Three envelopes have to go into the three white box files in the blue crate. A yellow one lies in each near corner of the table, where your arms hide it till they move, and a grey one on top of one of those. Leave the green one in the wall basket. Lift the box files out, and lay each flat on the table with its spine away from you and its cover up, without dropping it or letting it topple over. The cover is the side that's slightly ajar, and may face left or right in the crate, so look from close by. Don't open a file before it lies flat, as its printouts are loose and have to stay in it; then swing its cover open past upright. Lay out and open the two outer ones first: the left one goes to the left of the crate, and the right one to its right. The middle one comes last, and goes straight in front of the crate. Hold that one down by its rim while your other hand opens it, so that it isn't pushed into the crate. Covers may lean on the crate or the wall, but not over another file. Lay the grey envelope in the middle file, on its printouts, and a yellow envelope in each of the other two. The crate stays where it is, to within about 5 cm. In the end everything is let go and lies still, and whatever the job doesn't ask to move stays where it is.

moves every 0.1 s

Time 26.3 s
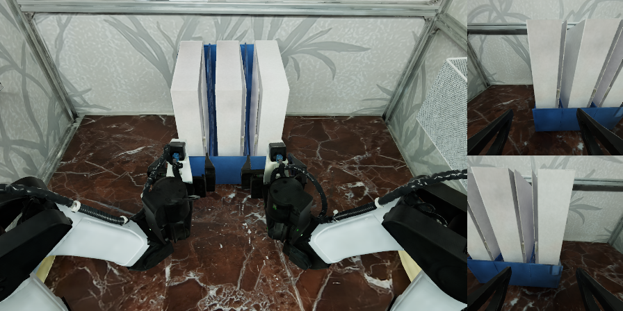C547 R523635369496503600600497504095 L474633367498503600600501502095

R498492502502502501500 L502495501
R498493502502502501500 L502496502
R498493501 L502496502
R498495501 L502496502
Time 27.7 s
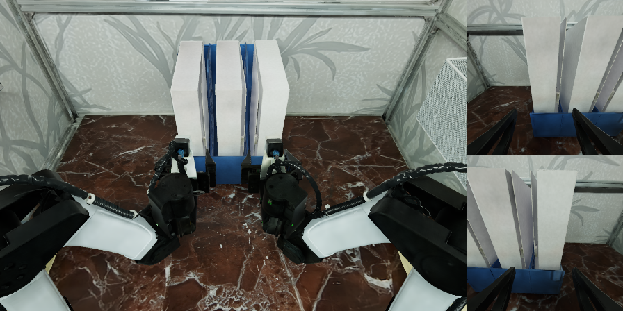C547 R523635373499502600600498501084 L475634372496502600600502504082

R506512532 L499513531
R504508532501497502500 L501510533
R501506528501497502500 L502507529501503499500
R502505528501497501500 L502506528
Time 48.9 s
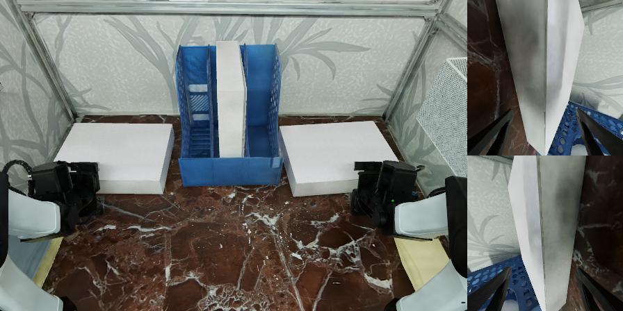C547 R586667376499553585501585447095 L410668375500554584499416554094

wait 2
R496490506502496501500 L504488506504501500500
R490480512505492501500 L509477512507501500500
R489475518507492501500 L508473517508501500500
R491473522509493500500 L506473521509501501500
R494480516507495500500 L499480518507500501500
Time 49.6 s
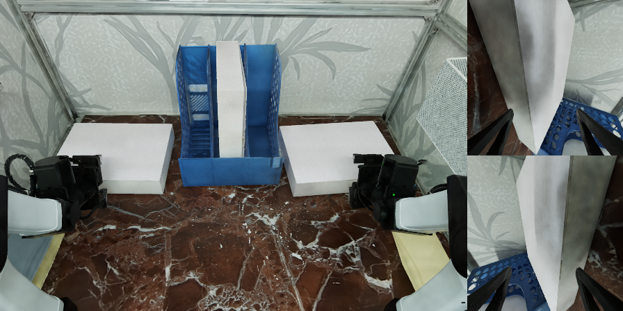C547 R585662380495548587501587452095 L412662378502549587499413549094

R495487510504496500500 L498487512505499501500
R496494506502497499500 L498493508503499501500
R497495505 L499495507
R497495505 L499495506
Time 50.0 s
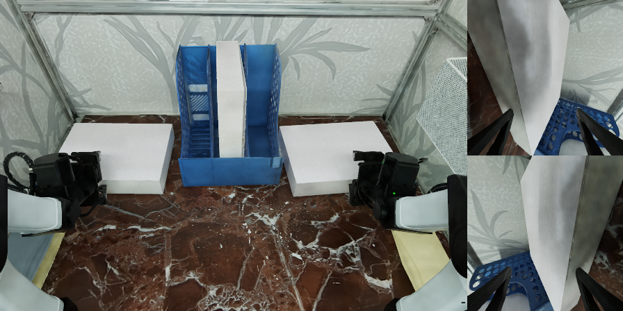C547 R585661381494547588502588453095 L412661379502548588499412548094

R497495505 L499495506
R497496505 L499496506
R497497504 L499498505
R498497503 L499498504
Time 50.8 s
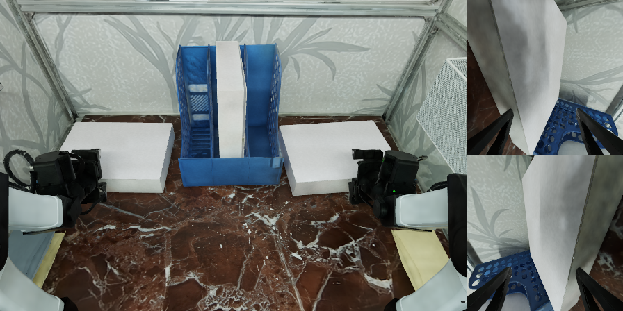C547 R584660382493547588504588453095 L412660380501546589500411546094

R499498501
R499498501
R499498501
R500498501
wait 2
R500492501 L500493500
R500486501 L500487500
R501482501 L500483501
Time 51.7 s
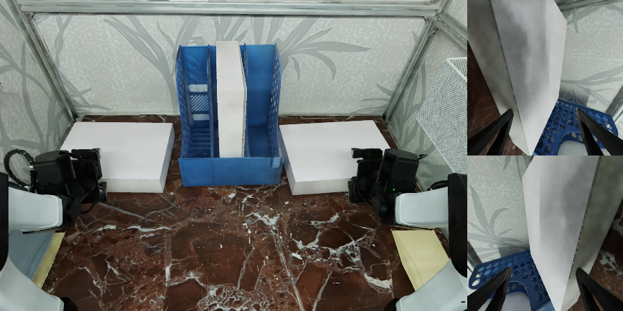C547 R584659383492547588504588453095 L412659380501547588500412547094

R501479501 L500480501
R501478502503501500500 L500478503
R501479503503501500500 L501478504502500500500
R501477505505501501500 L501476506505500500500
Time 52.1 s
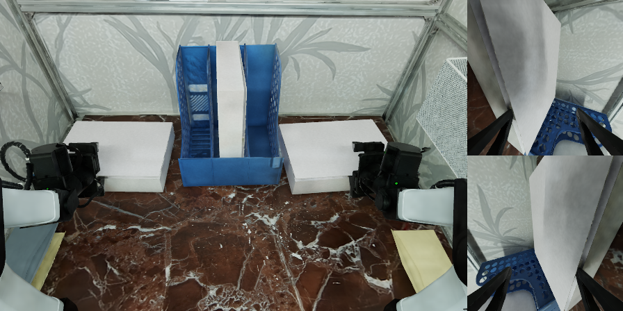C547 R583654384491545589504589455095 L411654382501545589500411545094

R501477506505502501500 L502476506506500500500
R501480507505502501500 L502477508506500499500
R501480510505502501500 L502474513507500499500
R502479516506502501500 L501471519508500499500
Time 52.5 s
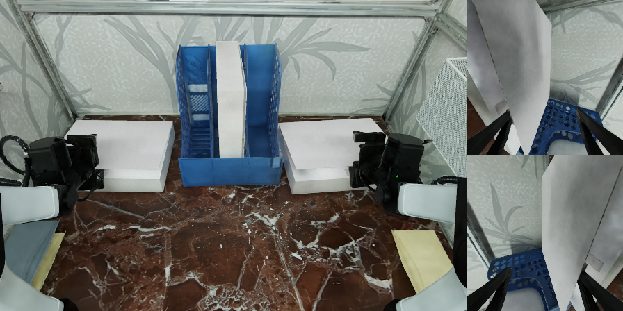C547 R583647388491539591504592461095 L411649385501541591500409541094

R502480520506503502500 L501472523508500499500
R502475529506503502500 L501469531507500499500
R501472534505503502500 L502467536506500499500
R502466540505503502500 L502461542506500499500
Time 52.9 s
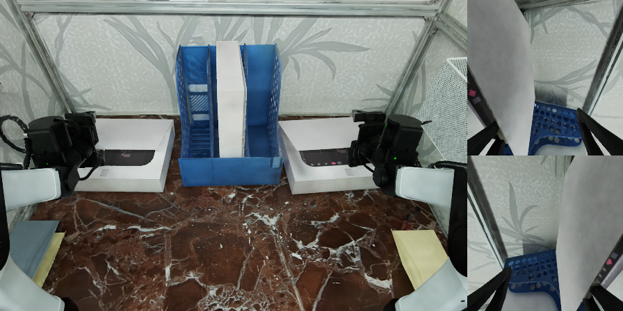C547 R581635399489529595504596471095 L411637397501530595501405530094

R502466542503504502500 L502461543505500499500
R503472545501504502500 L501467546503500498500
R503479547500505502500 L501474548501500498500
R504490545499505502500 L501484545500500498500
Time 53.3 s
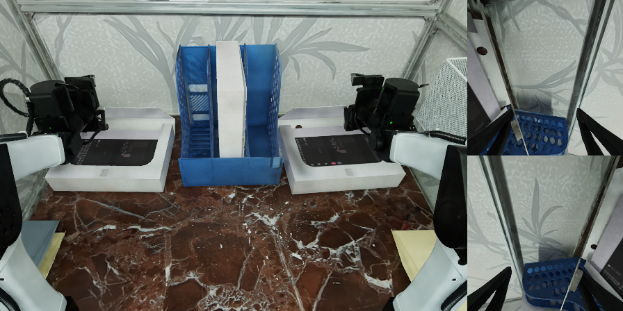C547 R579619416488518598504598482095 L411621414501519598501402519094

R504500541499505502500 L502493541500500498500
R505506536499505502500 L502500536500500498500
R505512537500504502500 L501506537501500498500
R505514540501504503500 L501508539502500498500
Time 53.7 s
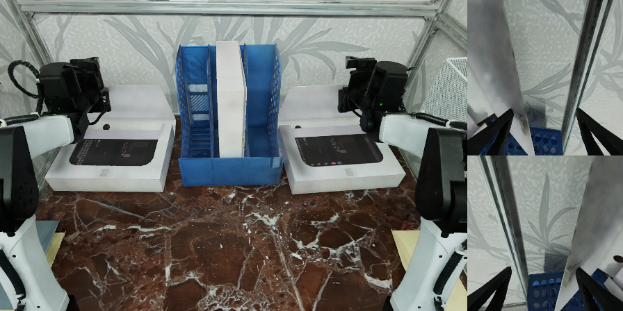C547 R578616430488513598503599487095 L411618428501514599501401514094

R505514535502504502500 L502508534503500499500
R505518535502505502500 L502511535504500499500
R505519536503505502500 L502512536505500499500
R506517529502505502500 L502509529504500499500
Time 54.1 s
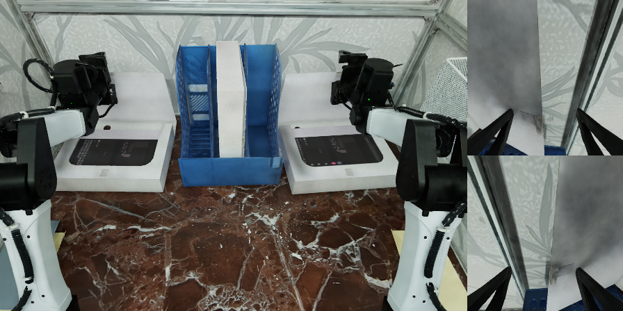C547 R577619442488507599502600493095 L411621440501509600501400509094

R506520530501504502500 L502512530503500499500
R506520530500504502500 L502511530502500499500
R507515525500504502500 L502506525
R506519523499504502500 L502510523500500499500
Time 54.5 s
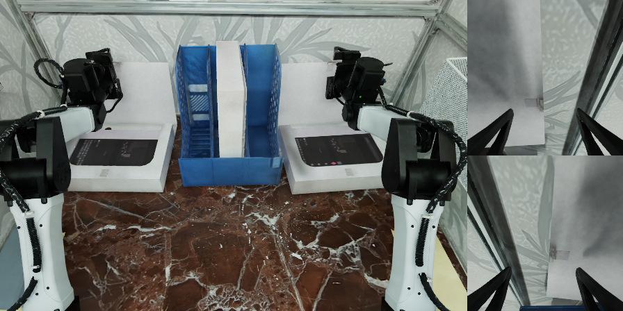C547 R576621451488503599502600497095 L411623449501504600501400504094

R506520521498504502500 L502512521499500499500
R506519523498504502500 L502512523
R506522517496504502500 L502516516497501498500
R507524514494504502500 L503520513495501498500
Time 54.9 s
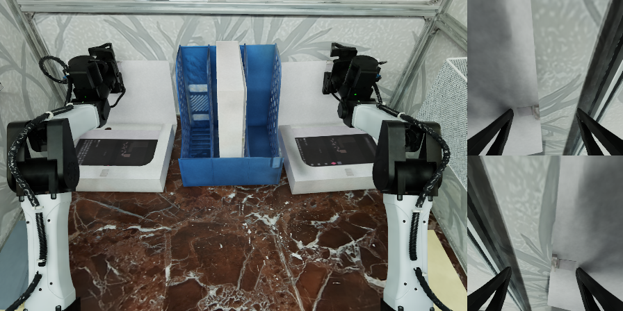C547 R576620457488498599501600502095 L411622455500499600501400499094

R507525512493504502500 L503520512494501498500
R507524513493504502500 L503518512495501499500
R507526512493504502500 L503519511494501499500
R507528511493504502500 L503520510494501499500
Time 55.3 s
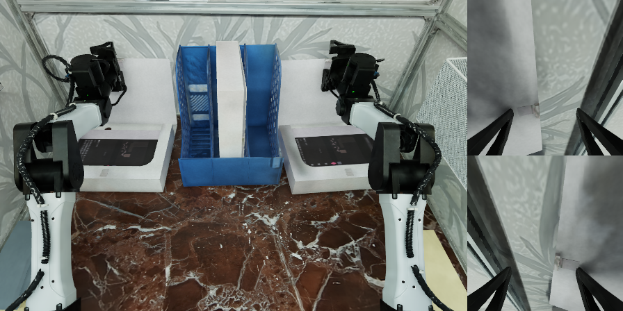C547 R576620460488497599501600503095 L411622459501498600501400498094

R507529511493504502500 L503520510494500499500
R507529511492504501500 L503520510494500499500
R507527509492504501500 L503520509494501499500
R508526506492504501500 L503520506494501499500
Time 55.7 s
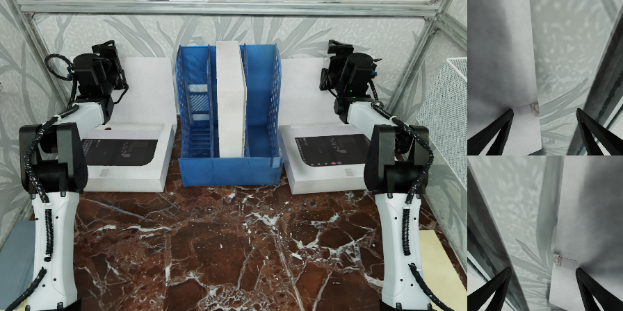C547 R575621463488497599501600503095 L411623461500498600501400498094

R508526504492504501500 L502519503493501499500
R508525503493504501500 L502518502493501499500
R508525503493504501500 L502517502494501499500
R508525503493504501500 L502516501494501499500
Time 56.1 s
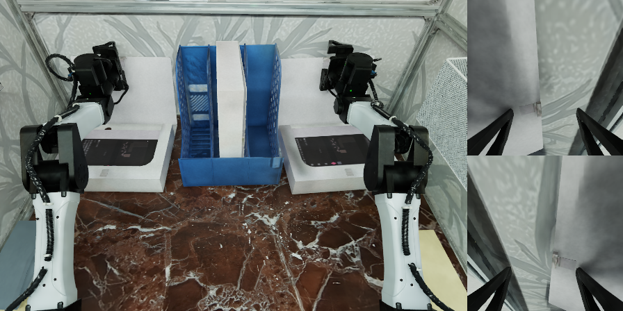C547 R576622463489498599501600502095 L411624462500499600501400499094

R507523503493504501500 L502515501495501499500
R506517502495503501500 L502512501496501499500
R505513501496502501500 L502508501
R505513501496502501500 L502504500
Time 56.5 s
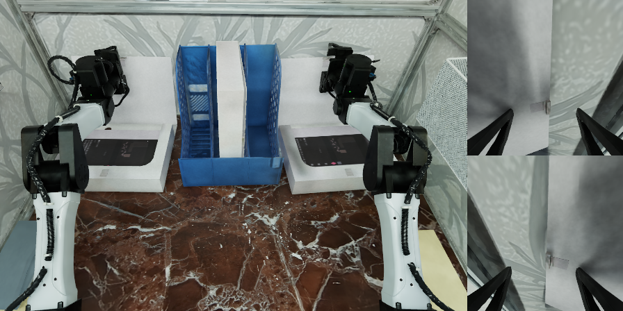C547 R576624463490500600500600500095 L411628462500504600500400504094

R505513501496502501500
R504513501496501500500 L501496500
R504513501497501500500 L501496500
R502513501497501500500 L501496500
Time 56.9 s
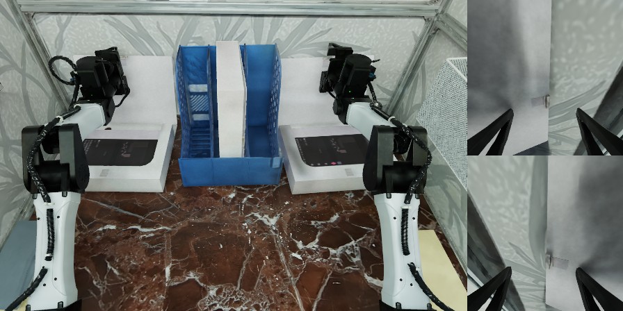C547 R576624464491500600500600500095 L411629462501504600500400504094

R501512500497500500500 L501496500
R501512500497500500500 L500496500
R500512500497500500500 L500496500
R500512500497500500500 L500496500
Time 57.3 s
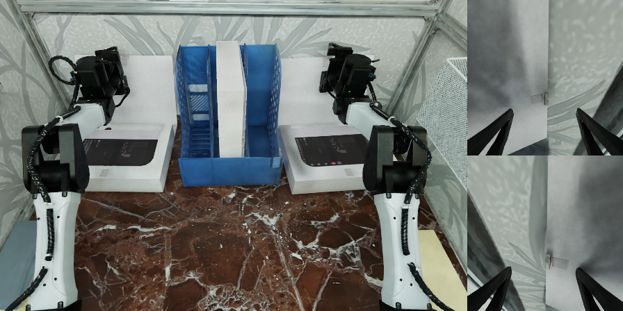C547 R576624464491500600500600500095 L412628462501504600500400504094

R500512500497500500500 L500497500
R500512500497500500500 L500498500
R499511500 L500498500
R499511500
R499511500
R500510500
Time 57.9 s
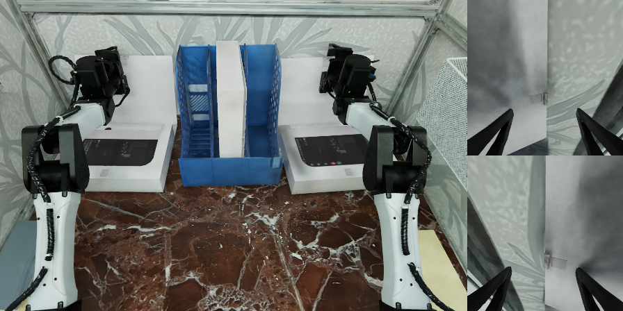C547 R576624464491500600500600500094 L412628462501504600500400504094

R500509500
R499509500
R499509500
R499508500
R499507500
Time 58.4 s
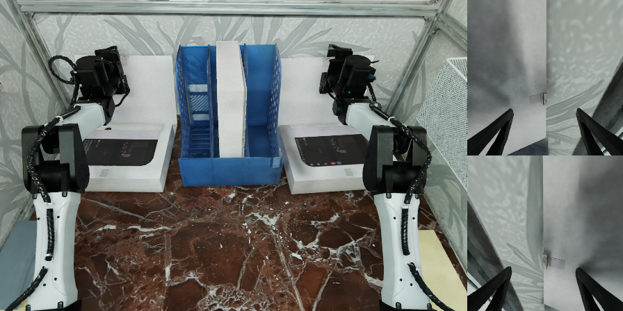C547 R576625463492501600500600499094 L412628462501504600500400504094

R499507500
R498507500
R499506500
R499506500
R499506500
R498506500
R498505500
R498505500
R499505500
R499505500
R499505500
R498505500
R499505486499499496500 L501501485499501500460
R499506472499500492500 L502502470499503501460
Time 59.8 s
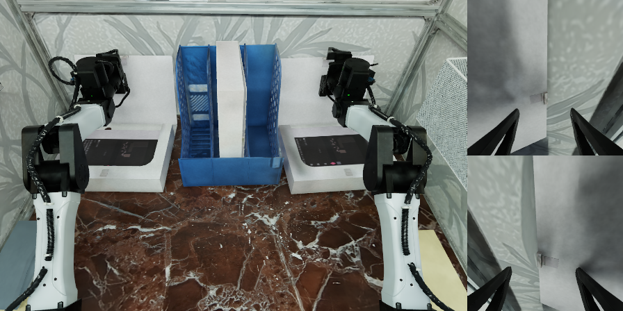C547 R577634461492508599501600492094 L412631460501505600500400505065

R499500460500500488500 L503502456498504502460
R499448469513499489500 L502481464502504502460
R499392487527499491500 L501461479508503503460
R499379500530499493500 L497458490509501503474
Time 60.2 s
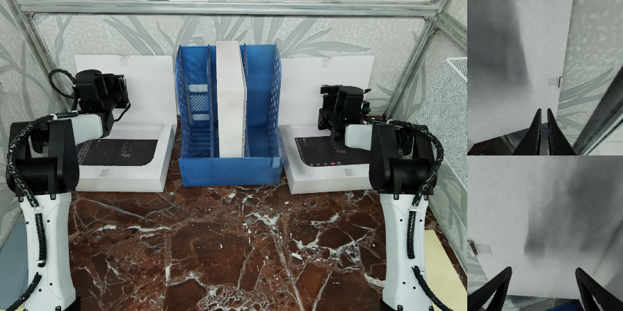C547 R577653452493525597508597475094 L415634452506509599499400509005

R499394502527499495500 L496472493506500503491
R499408501524499497500 L495484493503500502500
R499411501523499497500 L495488493
R499411500523498498500 L495488493
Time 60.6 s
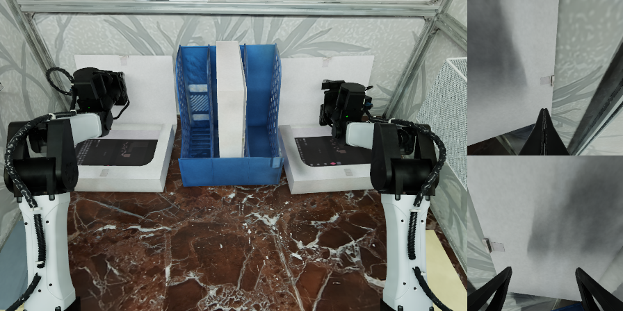C547 R577649452493522597509597479094 L415632451506507600500400507000

R499414500522499498500 L495488495
R498421500520499499500 L495486496
R497440486516499495500 L499491483501501502500
R499465472511499491500 L503499469499503502500
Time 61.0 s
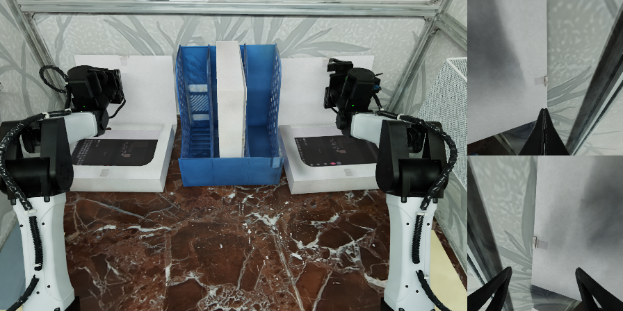C547 R577628450494505600513599496094 L414629447506506600502400506000

R500492460504500488500 L504504459498504502500
R500509470500500491500 L503500470500504501500
R500514471499501490500 L503497471501504501500
R501513468500501489500 L505500468500505501500
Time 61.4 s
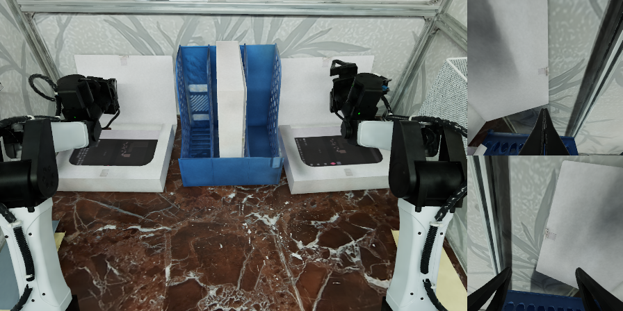C547 R577626439494503600523597499094 L414628435509508599503400508000

R501513459499501487500 L506505460498506502500
R502506469500501490500 L505503470499505501500
R502503469502502489500 L504500471500505502500
R502505466501502489500 L505502468500505502500
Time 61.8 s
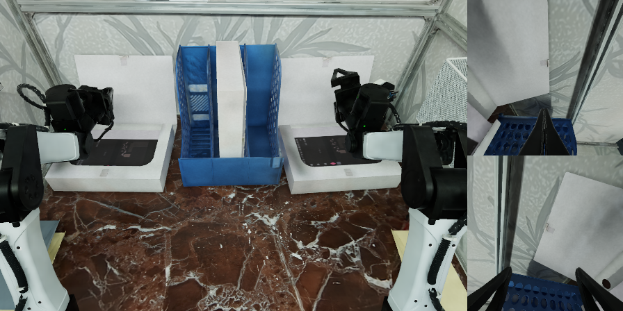C547 R577625428494502600534594500094 L415628423514509599505401509000

R502513458499503487500 L506508460498506502500
R502512469499502490500 L505505470499504501500
R502509469500502489500 L505503471499505501500
R501510467500502488500 L506504468499505501500
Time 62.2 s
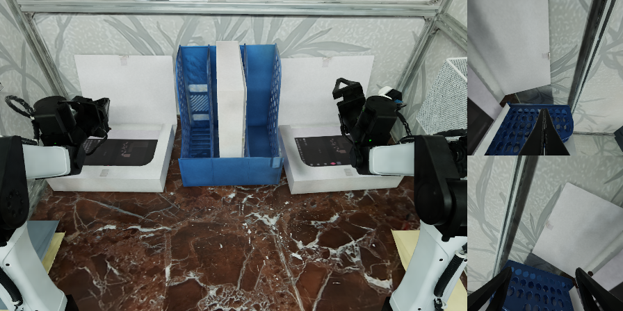C547 R577625417496502600544590500094 L416628412518510598507401509000

R501515459498502487500 L506509460497506501500
R500512469499502490500 L505507470498505501500
R497510469499502489500 L506507471498506502500
R495512467499502488500 L509510469497507502500
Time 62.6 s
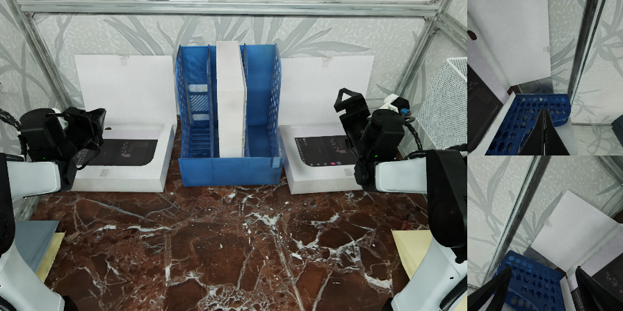C547 R577625406497501600554584501094 L417628400522511597509401509000

R492517459498501487500 L510515460495508502500
R494514469498501490500 L508512470496507502500
R492513471498501489500 L511514471494509502500
R489514469498502488500 L514520469492511502500
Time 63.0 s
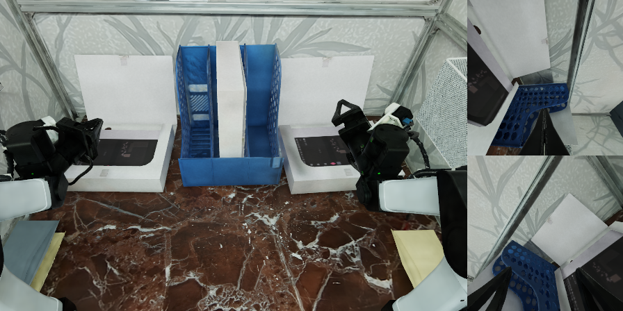C547 R575624395498500600564577502094 L419627389528511595514401508000

R485518462497502486500 L517527461489512502500
R489517470497502489500 L514524470490510502500
R488516472497502488500 L517525470490512502500
R485518472496503487500 L519527468489513503500
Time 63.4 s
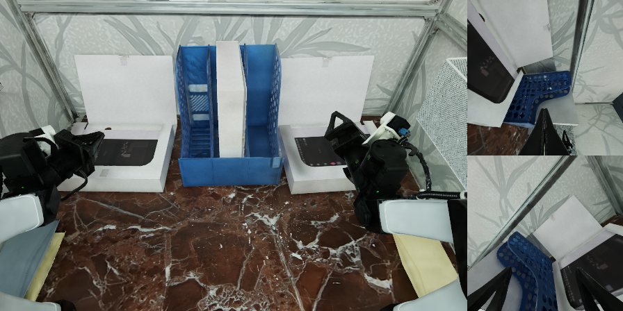C547 R569624385497498600573569503094 L423629378537516592519402509000

R479521466495502485500 L522532461487515503500
R486520475495502489500 L518527471488512502500
R485521477495504488500 L519528471488513502500
R480525477494504486500 L521532468486515502500
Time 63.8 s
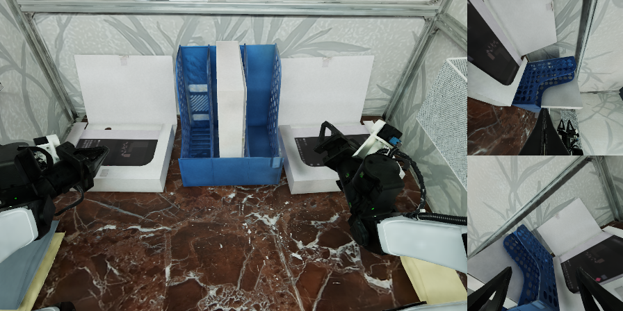C547 R562624376496496600580560505094 L428632368546522586525404511000

R471527472493503484500 L523535462485516503500
R470524476494504483500 L524533459485517504500
R471523481494506482500 L525533458485518504500
R470525485494506481500 L524535457484518503500
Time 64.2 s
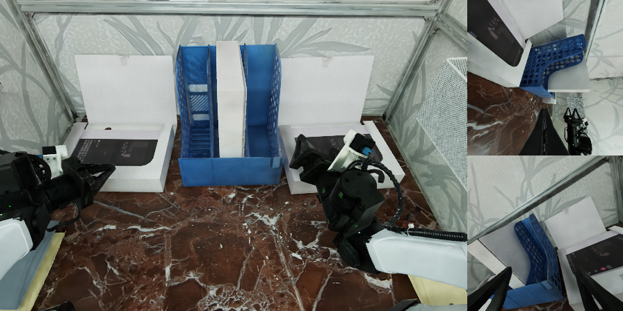C547 R548624368493496600588547508094 L434635358556530577534407512000

R469526490494507481500 L523536457483518503500
R468524496495507482500 L522534457483519503500
R466518500496507483500 L521531457484519503500
R465512503498506485500 L519525458485519503500
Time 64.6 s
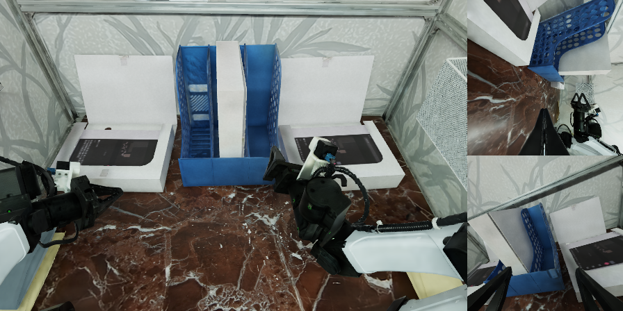C547 R534628366494499600595532506094 L439644347565542563543411515000

R464511503498505485500 L517520459487519503500
R464514504498505485500 L517518459487519502500
R462516504497504484500 L516519459487519502500
R461517504497504484500 L516519459486518502500
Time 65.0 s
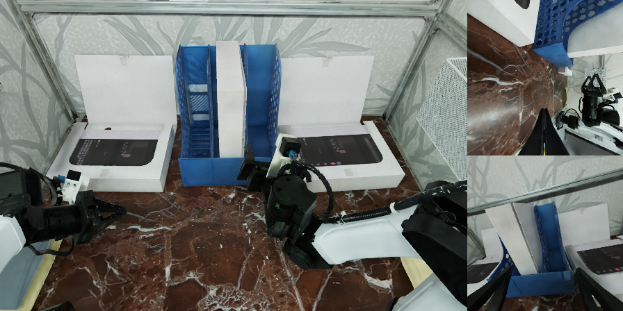C547 R520627367495498600598521505094 L443648337571551549552415512000

R463517504497504485500 L514517461486517501500
R474519503497503487500 L511512469488513500500
R479521502496503488500 L509511472488511500500
R482522502496503488500 L507510475488510501500
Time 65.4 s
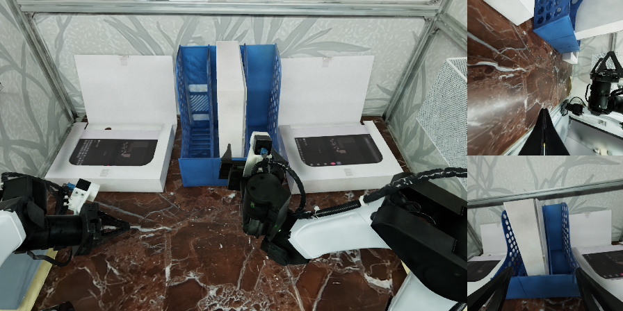C547 R511626368497497600599512504094 L445652330575555537556418508000

R480521502496502489500 L506509477488509501500
R481523502496501489500 L505508479488508500500
R485524501495501490500 L505506481489507500500
R487525501495501491500 L505505482489506499500
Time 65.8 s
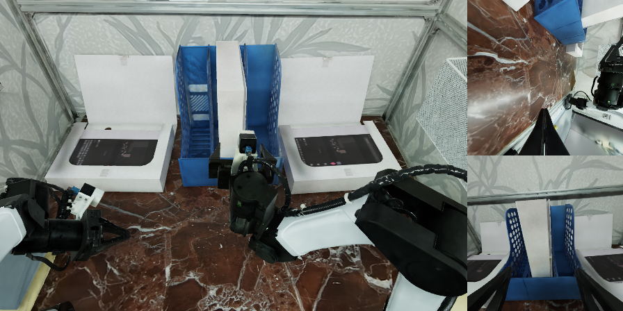C547 R506625368497497600600508503094 L446653326575558531559420506000

R488524501495501491500 L505504484489505499500
R488525501495501491500 L505504484489504499500
R488526501495501491500 L505504485488504499500
R487526501495500491500 L505504485488504498500
